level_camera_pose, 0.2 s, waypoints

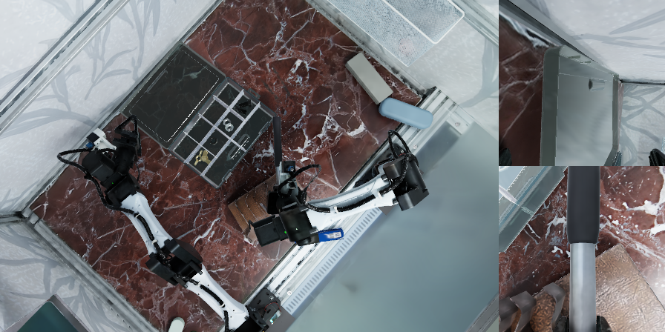R 82 1036 11, -15 87 46, 99 15 3, 17. L -355 1099 196, 17 39 90, 19 -91 36, 94. Camera 1157, 0 100 7, 100 0 0
R521759253485587546599515503017 L411775299517539590519409536094

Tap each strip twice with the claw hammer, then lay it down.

R528759256498585553600500502000 L411775299517539590519409536095
